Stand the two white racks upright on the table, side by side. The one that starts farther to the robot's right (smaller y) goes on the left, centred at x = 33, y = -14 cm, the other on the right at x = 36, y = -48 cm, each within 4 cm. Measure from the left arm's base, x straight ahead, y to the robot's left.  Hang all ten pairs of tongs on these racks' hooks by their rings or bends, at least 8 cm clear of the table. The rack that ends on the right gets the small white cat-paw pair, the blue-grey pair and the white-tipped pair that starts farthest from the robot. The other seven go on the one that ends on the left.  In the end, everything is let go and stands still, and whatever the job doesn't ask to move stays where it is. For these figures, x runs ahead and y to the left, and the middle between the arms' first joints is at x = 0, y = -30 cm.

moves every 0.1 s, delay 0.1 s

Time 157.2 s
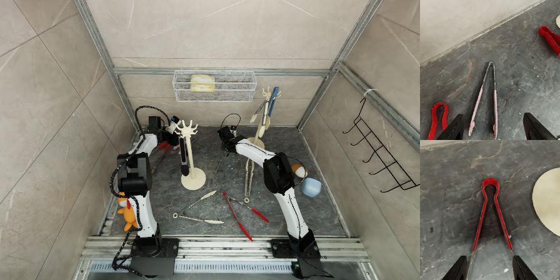C550 R535708409513578561598499480050 L459690413552563558577495436062

L509529513495506507500
L507527508494506507500
L506522506495505506500
L505518508497505505500
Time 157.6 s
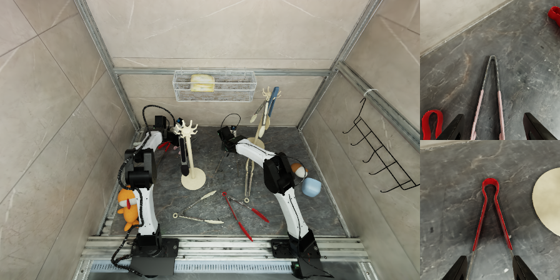C550 R535708409513578561598499480050 L461700417549571551574497433062

L506518506497504504500
L505517504497504504500
L505514504498504503500
L505511505498504502500
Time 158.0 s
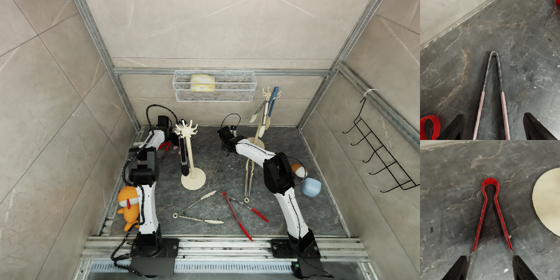C550 R535708409513578561598499480050 L462705419547574547572498431062

L505510505499503502500
L505510505499503502500
L505511503498503502500
L505508503499503501500
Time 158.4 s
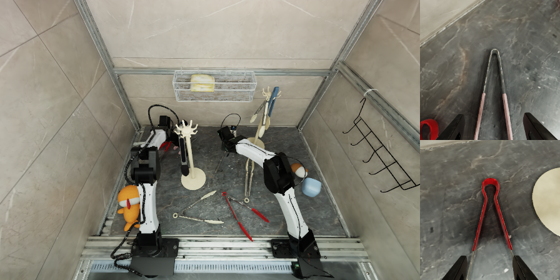C550 R535708409513578561598499480050 L462708420546576546572498430062

L504506502
L503504501
L503503502
L503503502
L503503502
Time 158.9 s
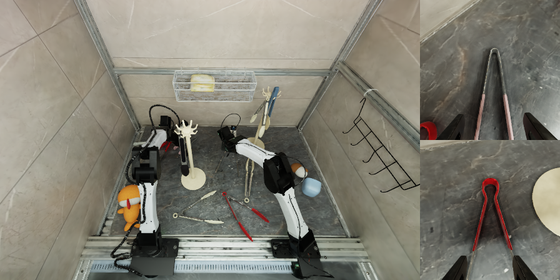C550 R535708409513578561598499480050 L463709420546577545571499430062

L503503501
L503501500
L503500500
L502498500
